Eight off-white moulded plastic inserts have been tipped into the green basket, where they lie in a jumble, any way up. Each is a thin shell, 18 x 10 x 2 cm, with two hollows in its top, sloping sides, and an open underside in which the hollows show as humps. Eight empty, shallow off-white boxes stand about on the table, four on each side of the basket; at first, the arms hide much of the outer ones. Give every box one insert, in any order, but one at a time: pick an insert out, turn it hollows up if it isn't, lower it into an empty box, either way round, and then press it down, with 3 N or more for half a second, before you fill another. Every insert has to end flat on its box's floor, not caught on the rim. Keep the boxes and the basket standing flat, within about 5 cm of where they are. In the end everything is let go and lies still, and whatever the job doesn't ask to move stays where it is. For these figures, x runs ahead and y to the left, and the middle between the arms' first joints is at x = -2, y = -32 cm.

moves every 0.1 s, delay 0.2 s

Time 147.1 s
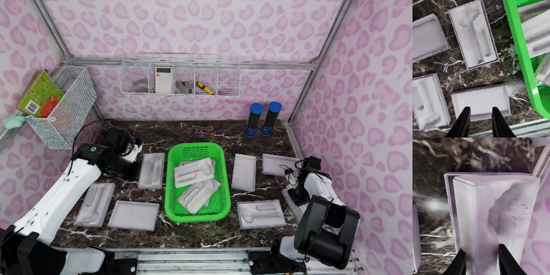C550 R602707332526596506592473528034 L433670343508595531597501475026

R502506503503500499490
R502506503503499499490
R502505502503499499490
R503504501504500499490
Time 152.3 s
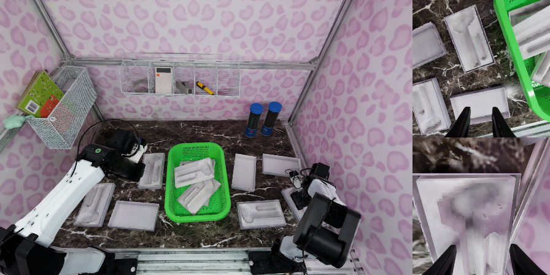C550 R608709334526596514592471527061 L441670343507593536594506466026

R466469518503500506500 L552512504516518517507
R451472525506500509500 L554515507517518519500
R446474529508502510500 L554519508518518520500
R449476529509504510500 L555520508519519521500
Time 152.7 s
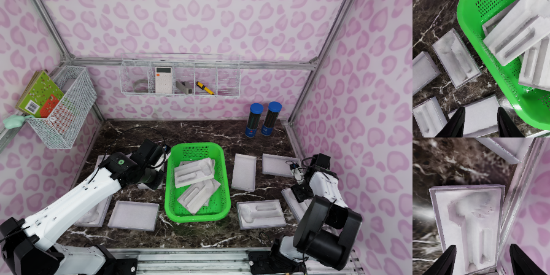C550 R602700340523596517592473529061 L459671342505588548582524447038

R458478525508505508500 L553523508520519521500
R464480522508506507500 L552524508521519521500
R474482517507506506500 L544531510520518521500
R480484514506505505500 L537536512519517520500
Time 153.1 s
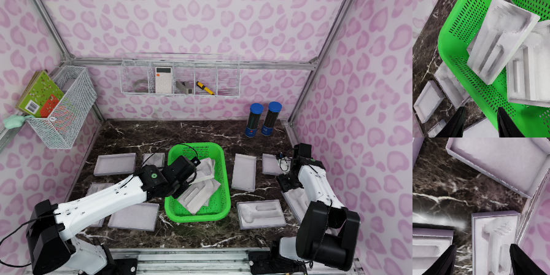C550 R587695348515596524594478528061 L478677342503579562561547437038

R488487509504504503500 L524536514516513518500
R493489507503503502500 L517532514514511515500
R496490505503502501500 L511524512511508511500
R497491505 L508519509509506508500
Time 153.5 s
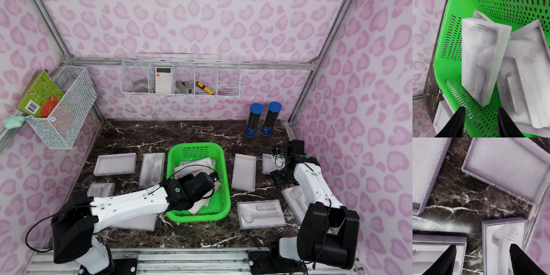C550 R583694350513596526595481524061 L487688345501570572541565436038

R497491505 L505514505506504506500
R497491505 L503511502504502505500
R497491504 L501511500502501505500
R498494503 L500512498501501505500
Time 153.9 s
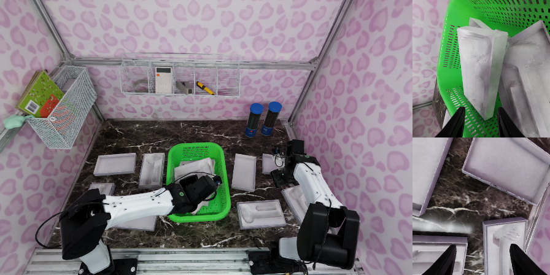C550 R583693350512595527595481523061 L489690347502565576536570439038

R499498501 L500513497501501505500
L499512497501501505500
L498512497500500504500
L498507498
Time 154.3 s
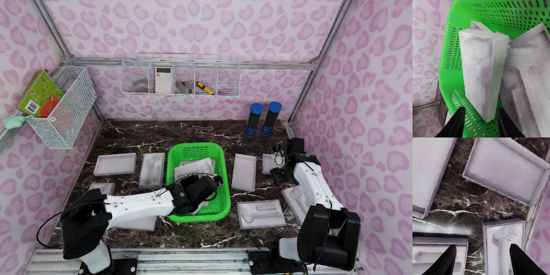C550 R582691351512595529596481522061 L489691347502564577534572439038

L499502500
hold
hold
L499510504500502497500
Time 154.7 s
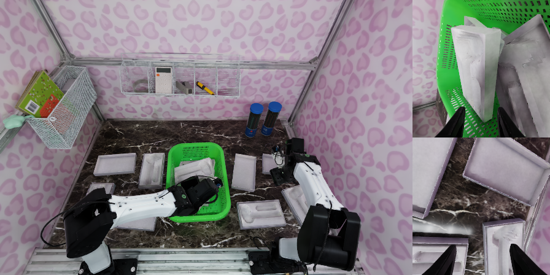C550 R582691351512595529596481522061 L489693347500564577532573439038

L498519508500504494500
L498518508500504495500
L502514511500504494500
L507509513500505493500
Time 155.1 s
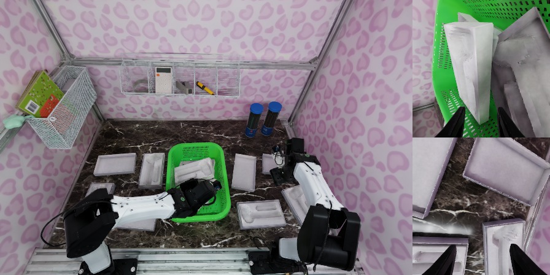C550 R582691351512595529596481522061 L487699347502564576531572438038

L507511511499505495500
L504512511499504497500
L505509510499503497500
L503507510499502497500
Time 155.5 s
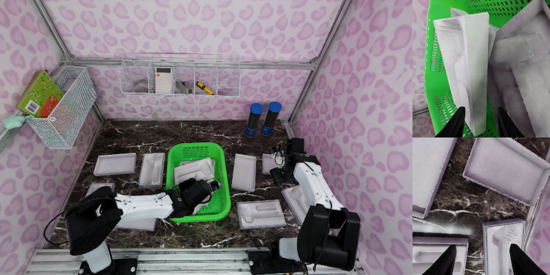C550 R582691351512595529596481522061 L487702350506564577532572438038

L503505508499502497500
L504501508500502497500
L505499508500502497500
L505498509500502497500
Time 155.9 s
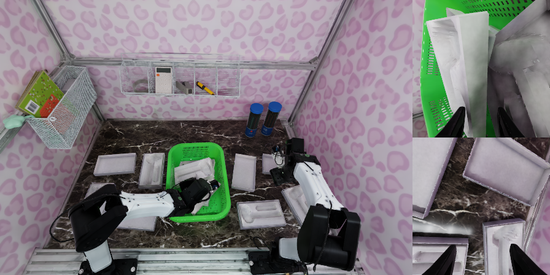C550 R582691351512595529596481522061 L488703352507563577532572438038

L505498508
L504498507
L505497505
L505496505
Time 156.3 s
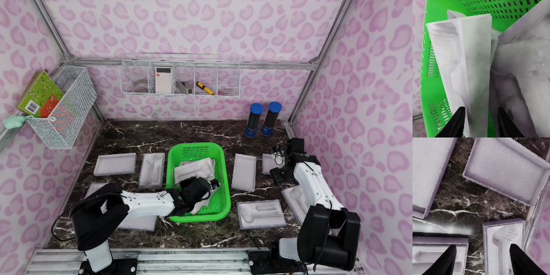C550 R582691351512595529596481522061 L488704353508563577532572438038

L504496505
L504496505
L504496505
L505496503
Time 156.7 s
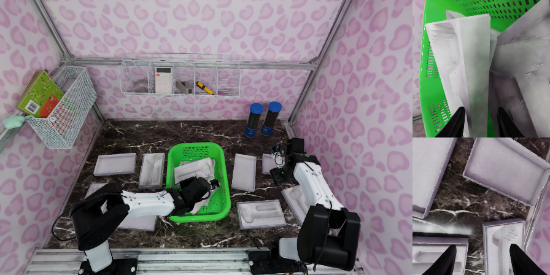C550 R582691351512595529596481522061 L488704353509563577532571438038

L504497502
hold
hold
hold
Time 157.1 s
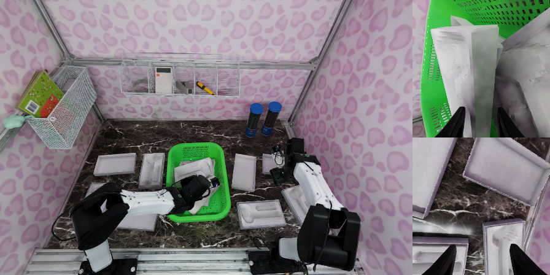C550 R582691351512595529596481522061 L489703354511563577533571437038

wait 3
L499500502
L499500504
L499500504
L499500503
L500500501501500500461
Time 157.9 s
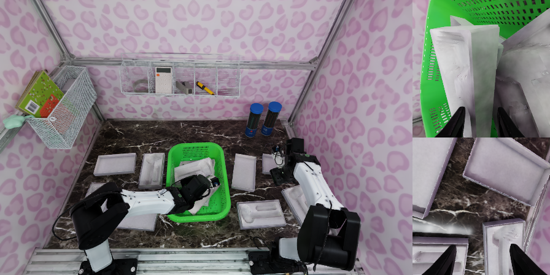C550 R582691351512595529596481522061 L489703355510563577533571437038

L501499500501500500461
L500500500500500500479
L500500500500500500479
L500500500500500500479
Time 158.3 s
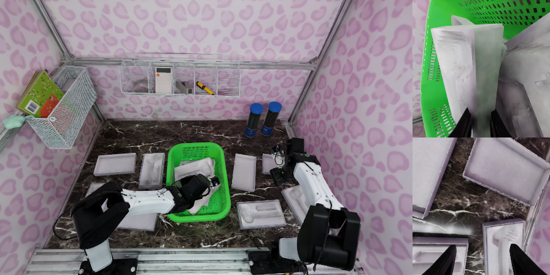C550 R582691351512595529596481522061 L489703355510563577533571438021

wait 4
L499494501500501501490
L499488502
L496475505501503503490
L494463507501504504490
L485448509501505506490
L478436510500506507490
L459439513497507509490
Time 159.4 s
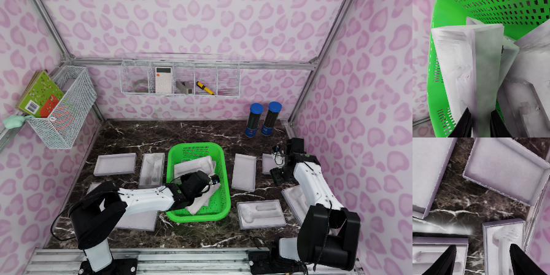C550 R582691351512595529596481522061 L488697358509563577528572437021

L444450514494507512490
L428474512488506514490
L424492508483506515490
L424506502480507514490
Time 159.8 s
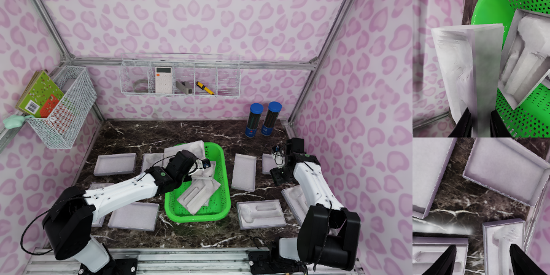C550 R582691351512595529596481522061 L472678367506565576523573436021

L425511498479507512490
L427513495479507510490
L429511495480507509490
L432514494482507507490
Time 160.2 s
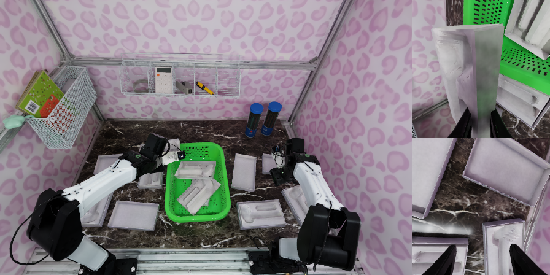C550 R582691351512595529596481522061 L444682371495579562515562423021

L434520493482507507490
L434528494482507507490
L434530496482507507490
L438524499485507506490
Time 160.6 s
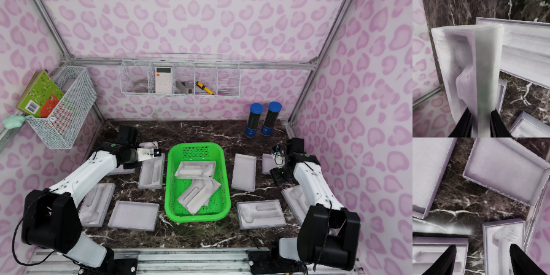C550 R582691351512595529596481522061 L419686372488587549512550414021

L443517501488507505490
L454511501491507504490
L462508499492506503490
L474507497494505501490
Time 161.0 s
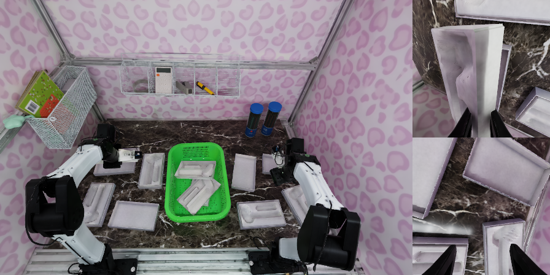C550 R582691351512595529596481522061 L396693374482591538508540409021

L482506496494505500490
L493504495495504499490
L500503495496504499490
L505503494497503498490
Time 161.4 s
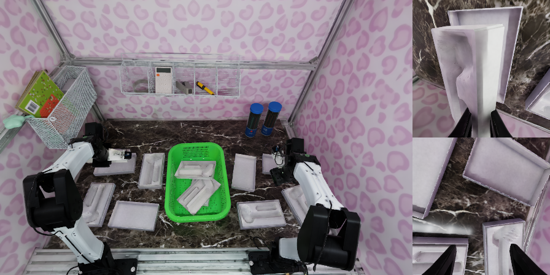C550 R582691351512595529596481522061 L387694375480591535505537407021

L505503493497502498490
L505503493497501497490
L505503493497501497490
L505503493497501498490
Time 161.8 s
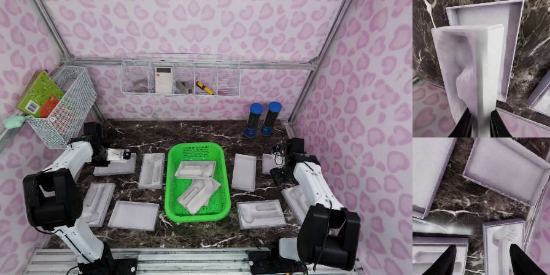C550 R582691351512595529596481522061 L387694375480591535503537407021

L503502495
L502501496
L501500498
hold
